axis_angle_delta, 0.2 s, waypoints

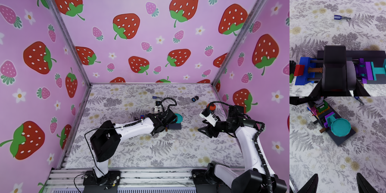R 231 -272 182, 42 52 -74, 77 -63 -1, 63. L 320 -16 139, 71 -2 -70, -3 -100 1, 44. Camera -123 66 883, 64 0 -77, -1 -100 0

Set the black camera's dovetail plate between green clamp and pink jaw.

right position: 0.0 0.0 0.0; gripper: 6.3
left position: -0.1 0.6 -0.5; rotation: 0.84 -0.15 0.51 1.1; gripper: 0.0
